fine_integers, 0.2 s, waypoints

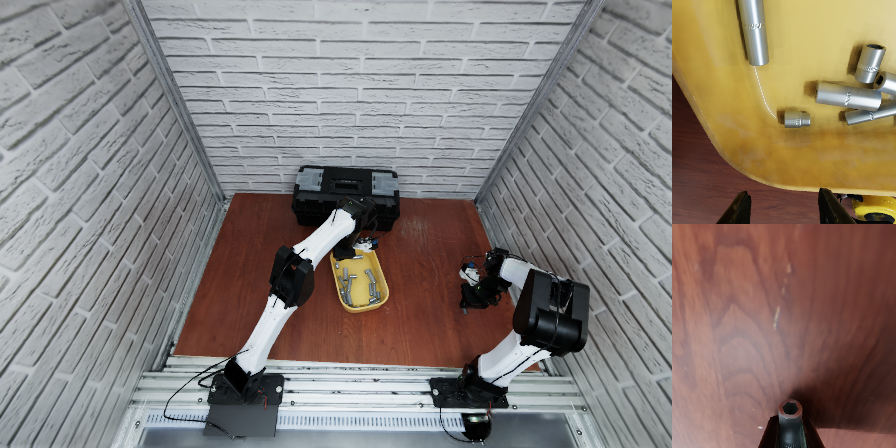R 253 -373 16, -1 17 -98, 0 -98 -17, 11. L 399 56 100, 12 21 -97, -99 -9 -14, 42. Camera -113 66 891, 63 0 -78, 1 -100 1
25302,-37284,1646,-29666,1,192,1134,39916,5604,9994,-21532,19436,771,4210

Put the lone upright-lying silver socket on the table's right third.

25297,-37273,1835,-29639,59,162,420,39994,5671,10294,-21547,19392,663,4160
